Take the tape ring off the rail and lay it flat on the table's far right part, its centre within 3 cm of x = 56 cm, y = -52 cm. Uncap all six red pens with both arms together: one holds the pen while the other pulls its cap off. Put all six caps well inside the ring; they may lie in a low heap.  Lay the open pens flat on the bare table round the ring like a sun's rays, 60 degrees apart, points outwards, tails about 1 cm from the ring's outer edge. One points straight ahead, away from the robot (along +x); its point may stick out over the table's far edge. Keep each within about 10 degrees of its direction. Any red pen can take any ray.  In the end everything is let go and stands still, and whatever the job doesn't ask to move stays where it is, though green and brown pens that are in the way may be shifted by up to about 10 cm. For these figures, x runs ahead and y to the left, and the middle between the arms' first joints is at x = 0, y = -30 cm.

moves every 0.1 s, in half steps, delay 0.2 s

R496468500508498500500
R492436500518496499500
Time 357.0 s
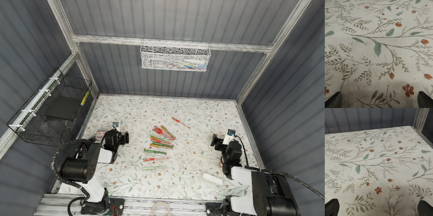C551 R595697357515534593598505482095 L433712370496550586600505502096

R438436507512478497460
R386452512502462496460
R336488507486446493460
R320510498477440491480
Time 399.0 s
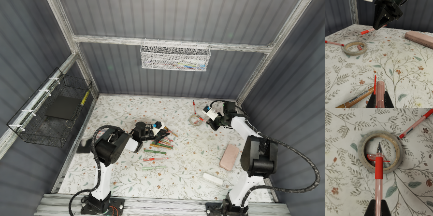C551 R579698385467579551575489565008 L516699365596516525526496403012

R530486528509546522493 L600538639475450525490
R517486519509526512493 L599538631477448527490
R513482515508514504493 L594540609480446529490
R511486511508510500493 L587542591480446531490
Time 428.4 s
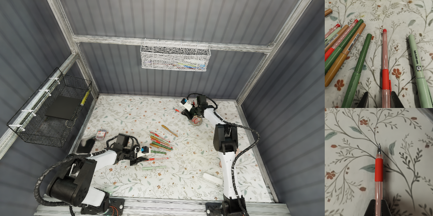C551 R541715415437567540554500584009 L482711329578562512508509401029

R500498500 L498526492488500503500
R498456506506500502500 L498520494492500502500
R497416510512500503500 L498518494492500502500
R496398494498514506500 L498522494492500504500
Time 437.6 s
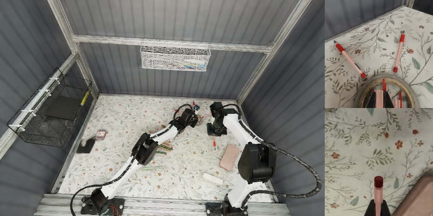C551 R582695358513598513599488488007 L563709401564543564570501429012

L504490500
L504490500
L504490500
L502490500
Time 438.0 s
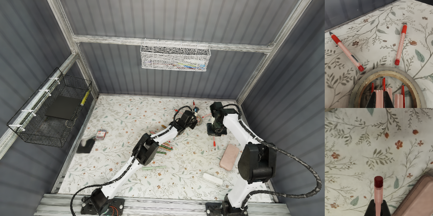C551 R582695358513598513599488488007 L563713401563545563570501429012

L502490500
L502490500
L502492500
L502492500
L502494500
L500494500
L500494500
L500494500
L500496500
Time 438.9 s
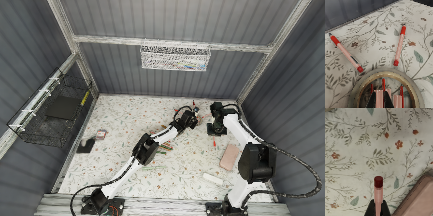C551 R582695358513598513599488488007 L563712401564544563570501429012

L500496500
L500496500
L500496500
L500496500500500500514
L500496500500500500513
L500496500500500500511
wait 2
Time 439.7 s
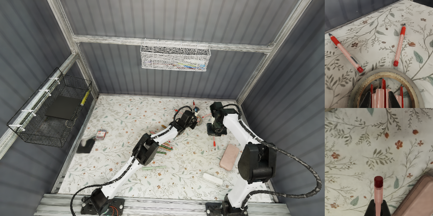C551 R582695358513598513599488488007 L563712401564544563570501429023

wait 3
L494456508506498498500
L491416517510498493500
R500502498498498500493 L467410518513508509500
R500502498498494500493 L445416513514520527500
R497506518492464502493 L402444505515540551500
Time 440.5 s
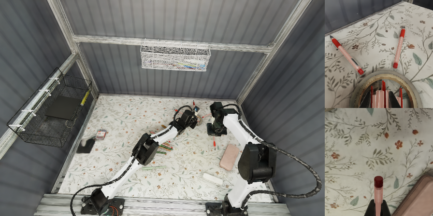C551 R582695358513598513599488488007 L564709401564543563570501428024

R496508536486436503493 L364482499514556571500
R496508574486402505493 L331522485506564578500
R497510596486380507493 L316544470498570576500
R506516606492370508493 L318558440490574567500
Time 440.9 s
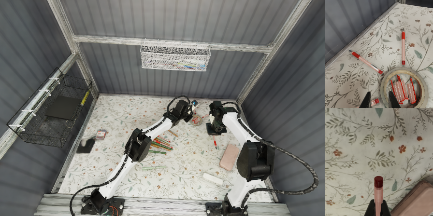C551 R581696361512599511599488505008 L551695403565551556554520419024

R508522604494366508493 L325556417485578557500
R509536588494378506493 L336552391478580541500
R506546578494390506493 L345544376474582529500
R505564546490426509493 L352534360471580512500
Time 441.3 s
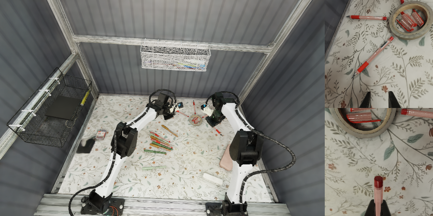C551 R583698380504599514580488558008 L521699400560572536519530407024

R503574522486456509493 L358526350466578500500
R500572496482478509493 L369514335463572484500
R498564492482490509493 L381498332460566470500
R498552494486494505493 L405506339456550462500
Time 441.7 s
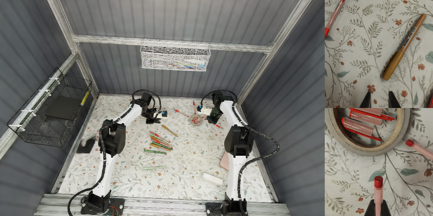C551 R585707388499599510556492582008 L497704386560580506484520403024

R500546496490496503493 L424516354452536457500
R500532496492498502493 L460534388452518469500
R500522498494498504493 L486546419455506478500
R502518498 L502556458471504492500
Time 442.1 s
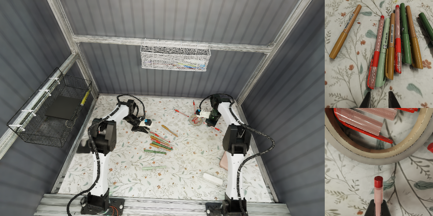C551 R585714387499600504554497584007 L480707368568571481465508407024

R502518498 L501564482484504499500
R500516498 L501548486488504499500
R500516498 L501534484488504499500
R498514500 L499526478486502501500
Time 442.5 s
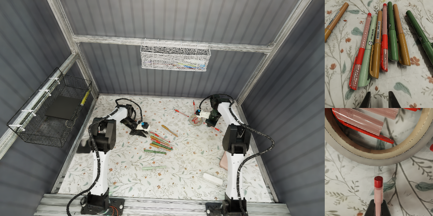C551 R585715387499600504554497584007 L478712365570567476463505407024

R498506500 L499524476484502501500
L499524476482502501500
R500496498 L499522474482502501500
L497520476482502501500
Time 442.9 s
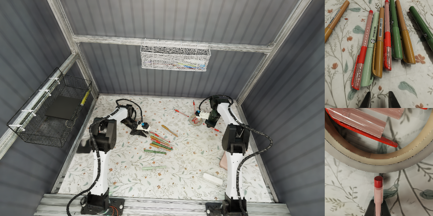C551 R585717387498600502553499585007 L479713366570567477463507408024

L499508480486500501500
L499500488492500500500
L500500492
L500500496
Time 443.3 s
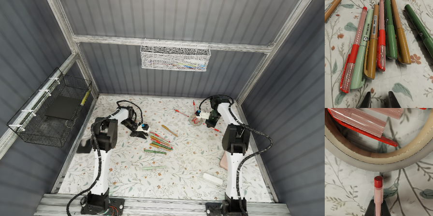C551 R585717387497600502553500585007 L478716364570566472462501408024

hold
hold
hold
hold
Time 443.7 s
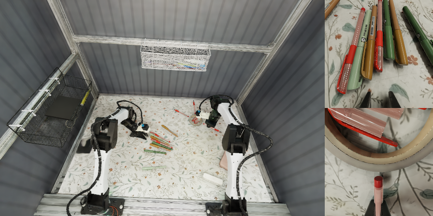C551 R585717387497600502553500585007 L478716363570566471462500408024

R500498500502500498515 L524498499502498498500
R500498500502500498515 L548496495504496496500
R500498500502500498512 L561496489506498496500
R502496504 L561496487506498498500
R499462512512504499500 L551498489508498500500
R497428520520506499500 L542500492508498502500
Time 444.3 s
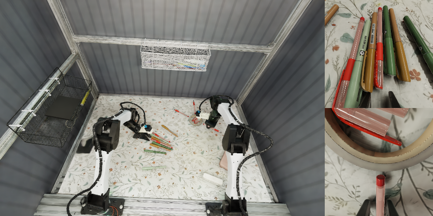C551 R585717386497600501553501585021 L485716360571563470461499408024

R476402509520532505500 L522512495504498506500
R458384498519558511500 L510526493498500508500
R431396480507590520500 L498530496499500510477
R408420463495612526500 L494536496497500510477
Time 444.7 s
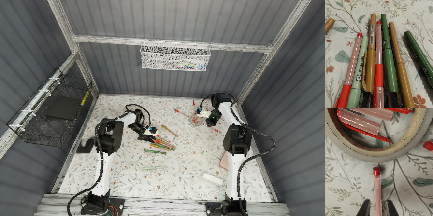C551 R585710387497600507559496580021 L491716358572562469461499408024

R397452446482624531523 L492536494497500510491
R398470433474630531523 L492534494497500510491
R404472429469634528512 L500492508509496510491
R408466429467636524500 L509448524523492509491
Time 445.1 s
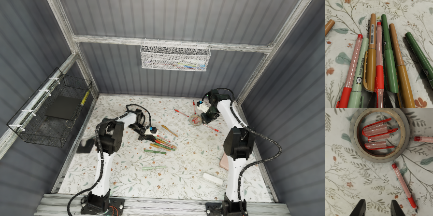C551 R572699383492599510590503543037 L492716358572562469461499408010

R412462429465638520500 L525426523524470529491
R416462424463638516500 L541404524524448545491
R422466422460632510500 L563394515520422545491
R428468420460628506500 L573400510518404537491
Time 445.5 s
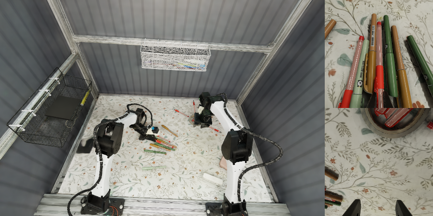C551 R558696372485599501597515481043 L494712357568569474466498406010

R445472441472590504500 L570412498511388519491
R464474458482556503500 L566412498512376503491
R464478462480564501500 L551412475510392491491
R455484450474584499500 L542408456507412482491
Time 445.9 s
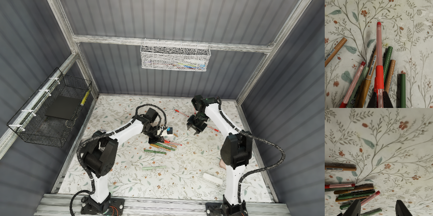C551 R548693361481598494574510433043 L506700348556583498500498400010

R441494449478572499500 L523424483509438479491
R431498456488550503500 L511442515511456481491
R434508470498526500500 L504460542513470485491
R440518473500512500500 L504468538513480489491
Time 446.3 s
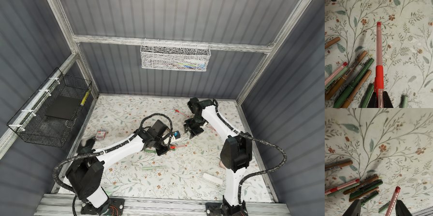C551 R541693354479597489550501414043 L512692335553584515532496405010

R461512488502506500500 L506466534515486489491
R480502497504506500500 L506466534515488489491
R492492506506506500500 L506468530515492489491
R498492506504504500500 L505470522513494489491
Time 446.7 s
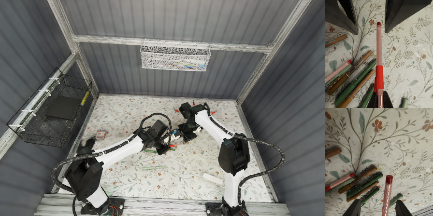C551 R533696348479597487546498411043 L512691337552583519540496409010

R500490504 L505476514510498491491
R500490504 L504486508506500496491
R500492504 L504496504
R500492504
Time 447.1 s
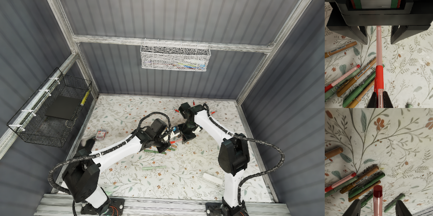C551 R532697349479597488544499410043 L513688340554580526543500410010

R500492502
R500494502
R500496502
hold
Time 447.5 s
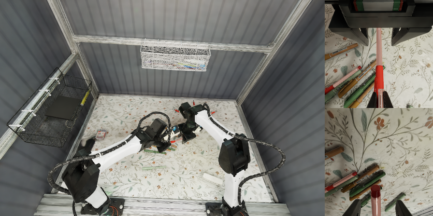C551 R532696349478597489544499410043 L513687340555579526543500410010

hold
hold
R500500502502500500460
R500500502502500500460
R500500502502500500478
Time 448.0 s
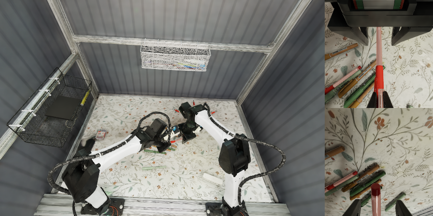C551 R532696349478597489544500410033 L513687340555579526543500410010

R500500502500500500493
R500500502500500500493
R500500500500500500493
hold
hold
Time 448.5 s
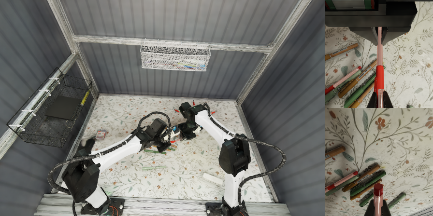C551 R532695349478597490543500410008 L513687340555579526543500410010

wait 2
R557514525507508478493 L463522480489496513491
R615528550516514455493 L428542464477492527491
R656532562519518437493 L399554445470490540491
R698536575524522419493 L372564429463488548491
R729534578525524406493 L349570408455486559491
R706526559517520415493 L359558408459488554491
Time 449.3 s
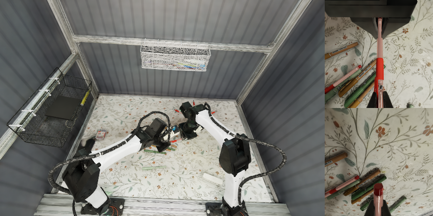C551 R539696352487599494541500409008 L510689339551583524544499410010

R644522530503474446493 L404532431474494537491
R601524515486432473493 L437518453485496523491
R580522500476404493493 L473510489497496512491
R570512494472390506493 L497504514504494506491
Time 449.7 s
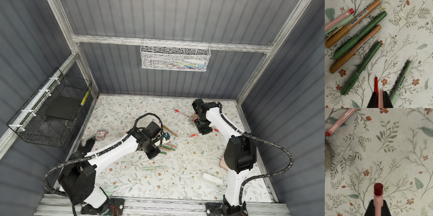C551 R567697362520598506535498406008 L494696329530595510550494413010

R553502483475382513493 L535494554512492497491
R535492480479376519493 L571484588520490491491
R525490477485376523493 L603476619527488480491
R521490479489376525493 L617472628531486476491
